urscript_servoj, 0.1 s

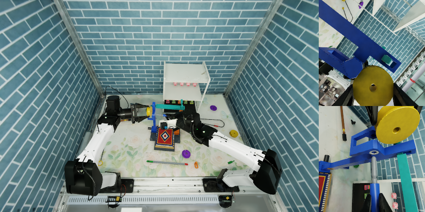R joints 46 77 59 -3 2 -67, 312 5 267, 68 65 -35, 50 -5 86, 13. L joints -5 76 62 -14 68 -103, 315 120 307, 25 -95 -17, 63 3 77, 55. Camera -122 58 892, 63 -1 -78, -1 -100 0
servoj([0.7948, 1.3449, 1.0332, -0.0485, 0.0327, -1.1735]) # right
rq_move(220) # right
servoj([-0.0888, 1.3272, 1.0882, -0.2398, 1.1804, -1.7926]) # left
rq_move(102) # left

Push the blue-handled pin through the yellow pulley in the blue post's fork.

rq_move(255) # right
servoj([-0.0879, 1.3303, 1.0666, -0.2283, 1.1736, -1.8047]) # left
rq_move(215) # left
